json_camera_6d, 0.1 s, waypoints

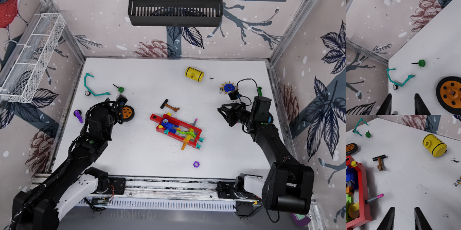R 221 -29 873, -61 -34 72, 75 -53 39, 27. L -269 -56 835, -9 -70 71, 70 47 54, 28. Camera 908, -1 -45 -89
{"right": {"position": [0.221, -0.029, 0.873], "rotation": [-0.251, -0.774, -0.581, 0.752, -0.534, 0.386], "gripper": 0.027}, "left": {"position": [-0.269, -0.056, 0.835], "rotation": [0.713, -0.541, -0.447, 0.696, 0.467, 0.545], "gripper": 0.028}}

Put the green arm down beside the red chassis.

{"right": {"position": [0.271, -0.056, 0.887], "rotation": [-0.265, -0.872, -0.412, 0.847, -0.415, 0.333], "gripper": 0.028}, "left": {"position": [-0.269, -0.056, 0.836], "rotation": [0.712, -0.540, -0.448, 0.697, 0.471, 0.541], "gripper": 0.028}}
